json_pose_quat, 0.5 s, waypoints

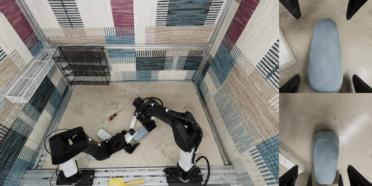R 275 -102 76, 2 0 -100, -79 -61 -2, 83. L 209 -21 21, 50 -67 -55, -80 -60 1, 90. Camera -114 -61 890, 64 0 -77, -2 -100 -1
{"right": {"position": [0.275, -0.102, 0.076], "rotation": [0.005, -0.896, 0.443, -0.010], "gripper": 0.083}, "left": {"position": [0.209, -0.021, 0.021], "rotation": [0.214, 0.789, -0.391, 0.423], "gripper": 0.090}}

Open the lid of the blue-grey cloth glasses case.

{"right": {"position": [0.265, -0.099, 0.074], "rotation": [-0.001, -0.895, 0.446, 0.004], "gripper": 0.084}, "left": {"position": [0.209, -0.021, 0.022], "rotation": [0.214, 0.788, -0.391, 0.424]}}
